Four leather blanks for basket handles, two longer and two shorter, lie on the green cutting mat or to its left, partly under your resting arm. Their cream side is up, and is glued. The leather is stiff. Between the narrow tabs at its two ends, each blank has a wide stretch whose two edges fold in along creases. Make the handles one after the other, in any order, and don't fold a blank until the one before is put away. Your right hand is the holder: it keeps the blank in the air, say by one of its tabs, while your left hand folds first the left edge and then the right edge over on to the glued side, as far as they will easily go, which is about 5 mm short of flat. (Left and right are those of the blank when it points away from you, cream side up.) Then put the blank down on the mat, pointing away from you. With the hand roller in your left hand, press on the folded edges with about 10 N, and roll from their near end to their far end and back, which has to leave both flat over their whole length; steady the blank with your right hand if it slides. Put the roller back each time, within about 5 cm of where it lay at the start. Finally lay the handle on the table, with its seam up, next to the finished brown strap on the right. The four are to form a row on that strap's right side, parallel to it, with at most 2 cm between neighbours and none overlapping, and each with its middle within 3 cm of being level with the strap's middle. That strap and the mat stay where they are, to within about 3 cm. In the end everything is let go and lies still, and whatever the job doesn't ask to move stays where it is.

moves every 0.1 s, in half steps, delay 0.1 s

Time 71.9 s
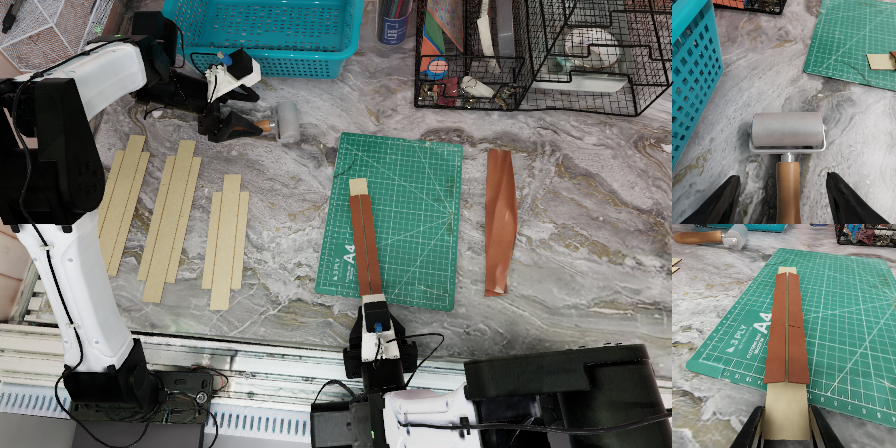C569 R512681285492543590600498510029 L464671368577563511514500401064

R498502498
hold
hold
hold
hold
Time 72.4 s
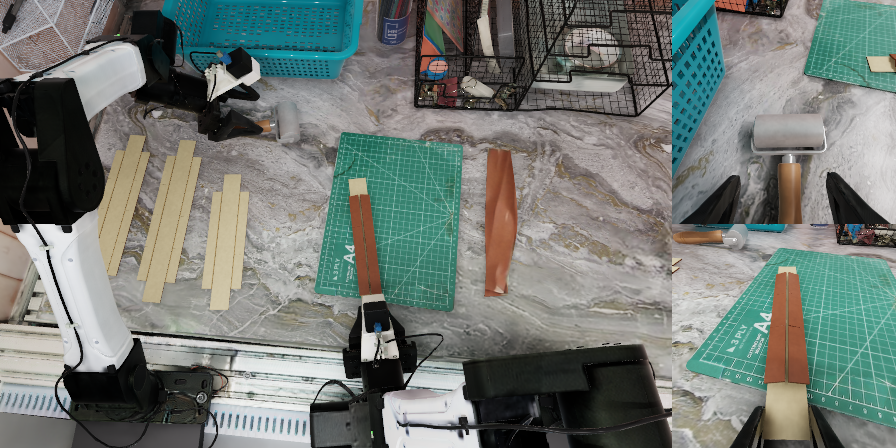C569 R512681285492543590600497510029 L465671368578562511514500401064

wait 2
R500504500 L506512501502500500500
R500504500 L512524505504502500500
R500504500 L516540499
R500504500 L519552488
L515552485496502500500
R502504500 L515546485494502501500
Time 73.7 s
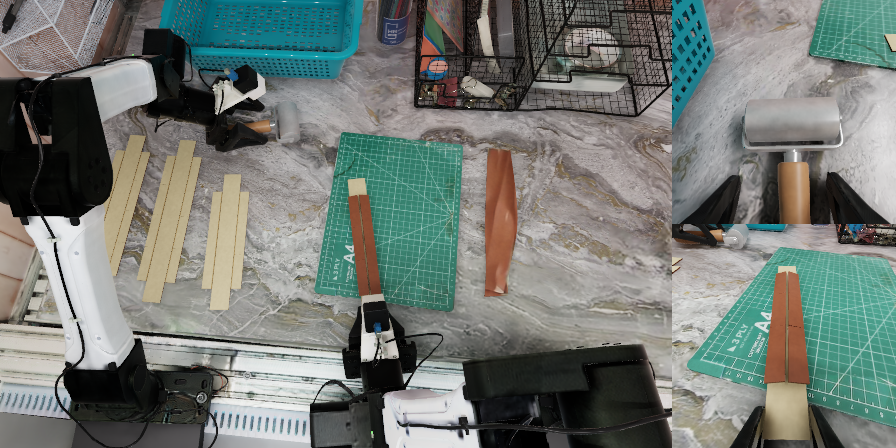C569 R512681285492543590599498510029 L465680369578562513514503401064

R504502500 L513512485492500501500
R504502500 L513512485492502501460
L513512485492502501460
L511510487494500501460
L505508492496500500474
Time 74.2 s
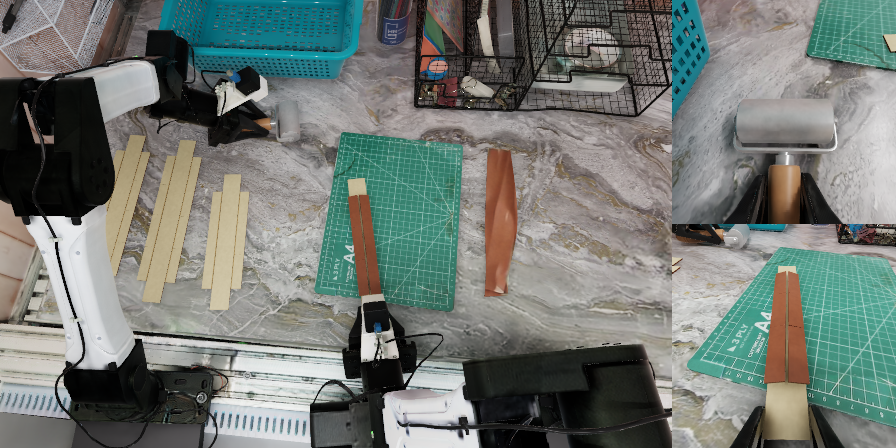C569 R512681285492543590599498510029 L466681368578561511513501401022

L499506494496500500478
L499506492496500502478
L499506492496500502478
L497492486484496505490
L492478481473492508490
L490444501469478517490
L490412525472468526490
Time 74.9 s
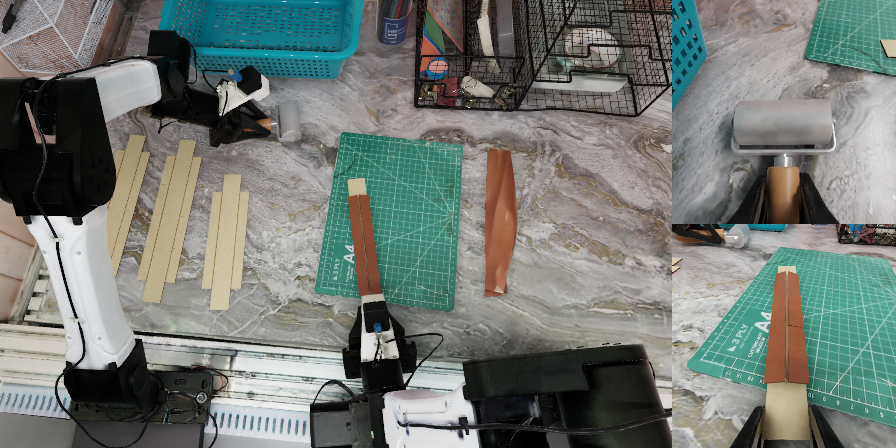C569 R512681285492543590599498510029 L467680367577563509516494401022

L505408484463456539490
L521406438456448548490
L533410395448442551490
L542416380446438551490
L540428386446436551490
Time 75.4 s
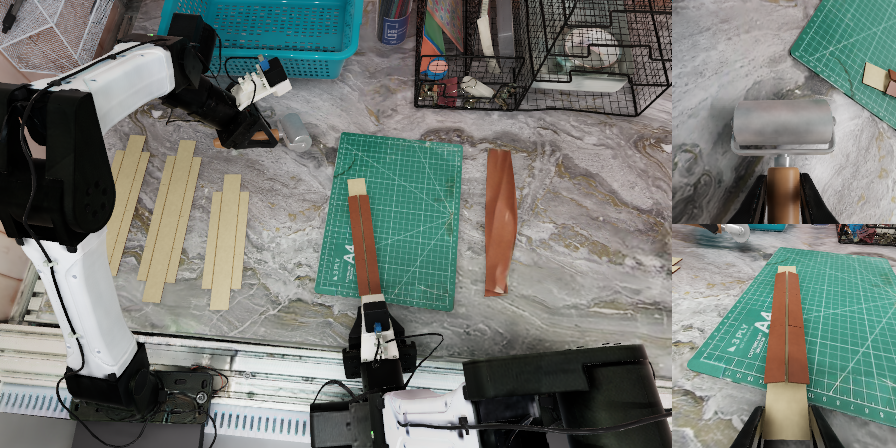C569 R512681285492543590599498510029 L474672352553585499545471416022

L533438389446432553490
L529440389446430555490
L531436389448430555490
L535426393450432554490
L539424392450432554490
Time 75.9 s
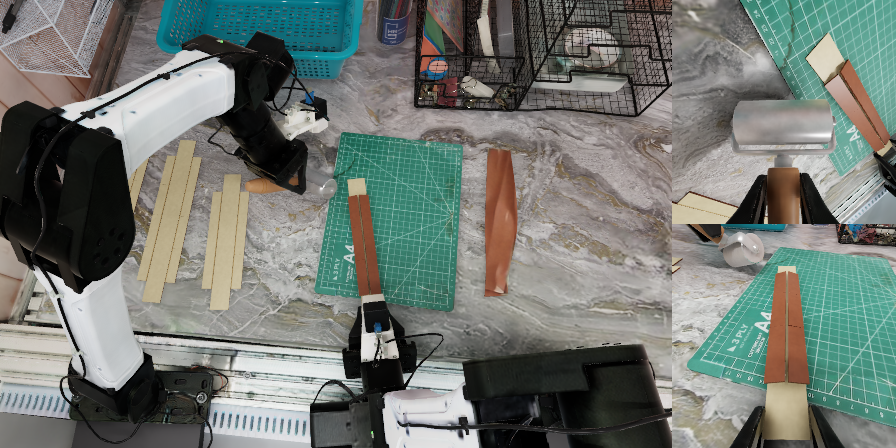C569 R512681285492543590599498510029 L484668327525594476580466451022

L543430394448432553490
L543444392444432555490
L547458390442436553490
L553458389442436551490
L572470406455448538490
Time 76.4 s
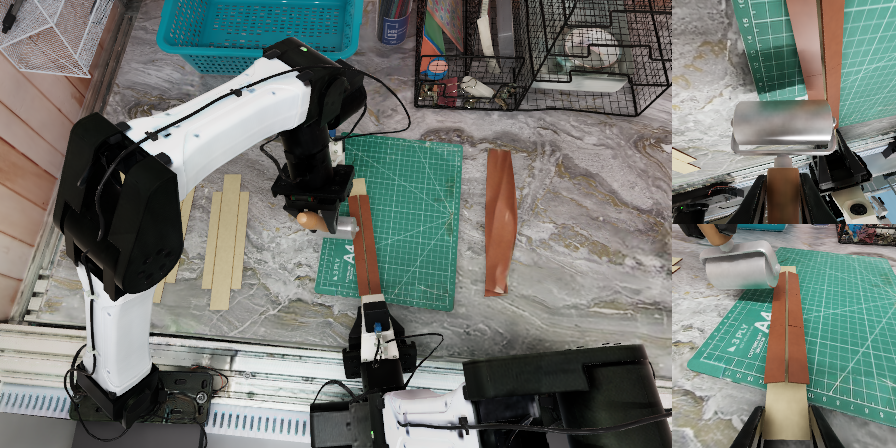C569 R512681285492543590599498510029 L497663307508588453598486490022

L590482422464458529490
L581502439476472520490
L566516448483480513490
L533518459487486509490
L520528476494492504490
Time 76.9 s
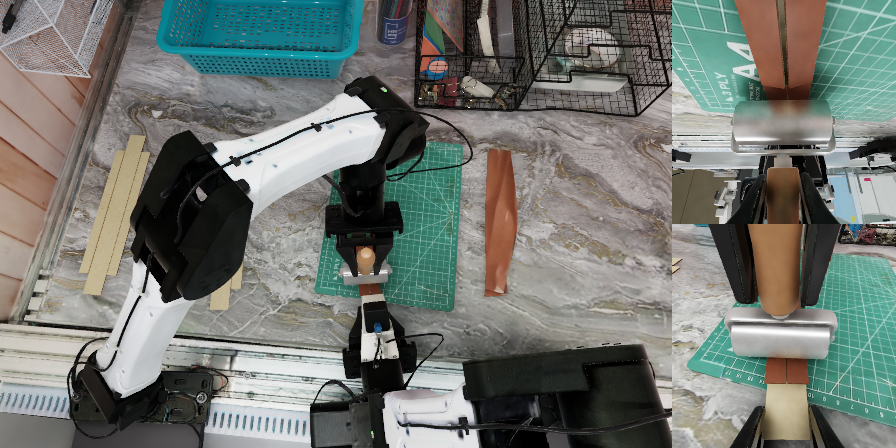C569 R512681285492543590599498510029 L510666293503580440600501507022

L509534487
L504538498502498502490
L503538508508502501490
L502538518514504501490
L500538522516506503490
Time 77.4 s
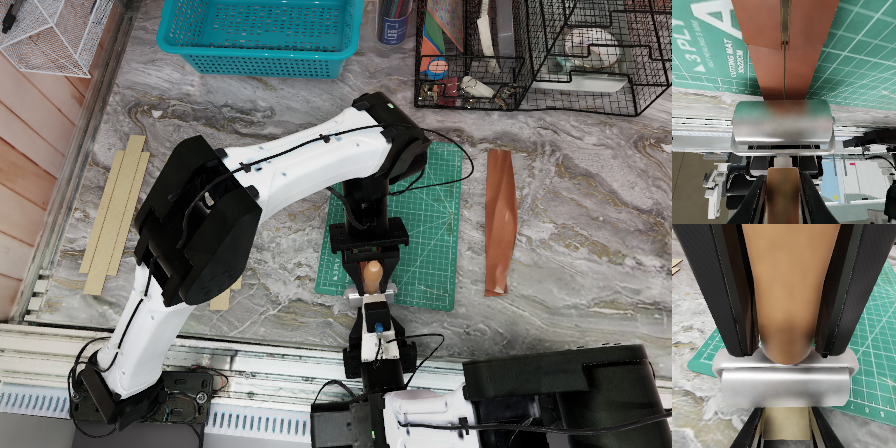C569 R512681285492543590600499510029 L511665288507573432599502511022

L500538526516506503490
L498538524516506503490
L500538526518506502490
L500538526518506502490
L500538526516506503490
L487538539524508502490
L474538552530510503490
L472538575539510505490
L474538595545512506490
L472538619551512508490
